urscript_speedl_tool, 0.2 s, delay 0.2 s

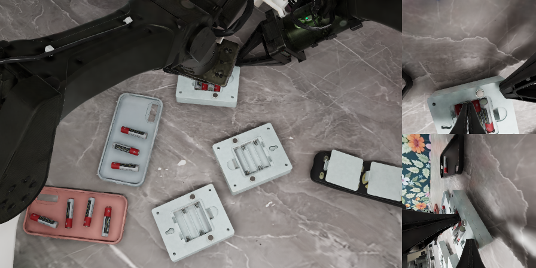R 44 686 388, -84 51 -17, 47 85 26, 0. L -12 685 375, 11 95 31, 93 1 -37, 5. Camera 723, -3 94 35, 100 3 0

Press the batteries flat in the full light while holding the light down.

speedl(in_tool([0.000, 0.000, 0.000, 0.00, 0.01, -0.02]), a=5) # right
rq_move(255) # right
speedl(in_tool([0.010, 0.046, 0.011, -0.01, -0.01, -0.01]), a=5) # left
rq_move(246) # left
